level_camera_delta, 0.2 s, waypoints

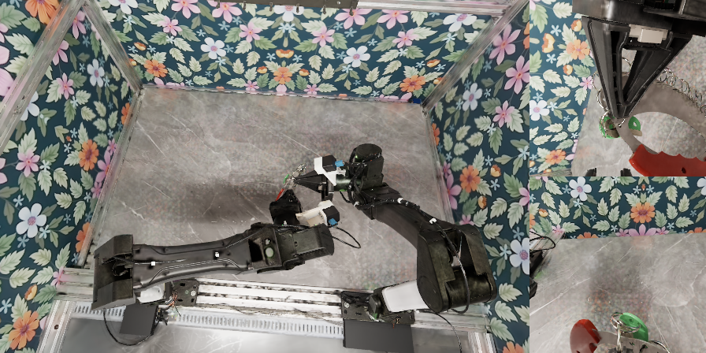R 97 690 295, -99 14 6, 6 2 100, 1. L 67 654 236, 15 46 87, 23 84 -49, 14. Camera 884, 0 91 41, 100 0 0

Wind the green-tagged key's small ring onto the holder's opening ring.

R500502503501501499499 L496502511504495501501
